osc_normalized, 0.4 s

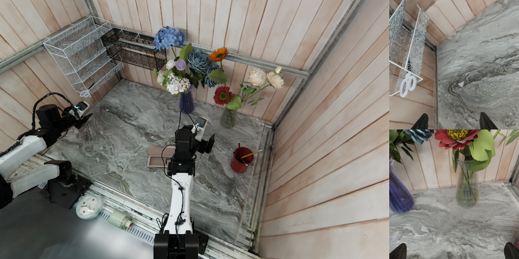R 369 -238 241, 94 -9 -33, -11 -99 -6, 94. L 302 380 174, 91 12 -39, -14 -80 -58, 50. Camera -42 -363 860, 54 21 -82, 38 -93 1

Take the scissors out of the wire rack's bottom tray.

[0.000, 0.000, 0.000, 0.000, 0.000, 0.000, -1.00, 0.020, 0.325, 0.019, 0.020, -0.117, 0.100, -0.07]
